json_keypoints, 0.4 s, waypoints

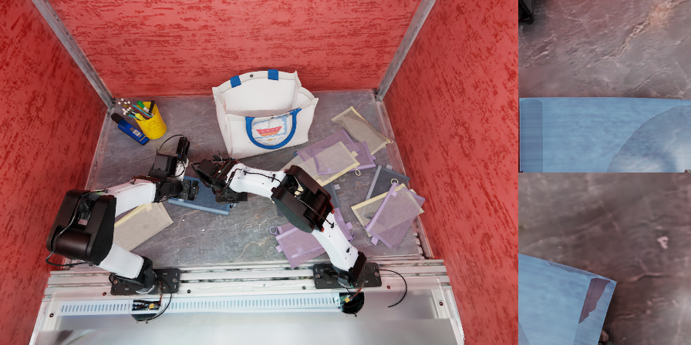R 273 44 14, 18 0 -98, 1 -100 0, 1. L 315 221 17, 40 -14 -90, -22 -97 5, 91. Camera -115 -40 934, 47 -1 -88, -3 -100 -1
{"right": {"points": [251.8, 43.9, 131.9, 273.2, 54.3, 13.8, 273.4, 32.8, 13.9]}, "left": {"points": [266.8, 237.3, 125.3, 302.6, 166.4, 19.6, 327.5, 274.7, 13.9]}}

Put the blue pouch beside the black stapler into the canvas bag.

{"right": {"points": [252.0, 44.7, 129.0, 273.3, 56.6, 10.9, 273.5, 33.8, 10.9]}, "left": {"points": [245.8, 259.5, 147.0, 298.5, 165.3, 75.9, 322.6, 252.5, 43.3]}}
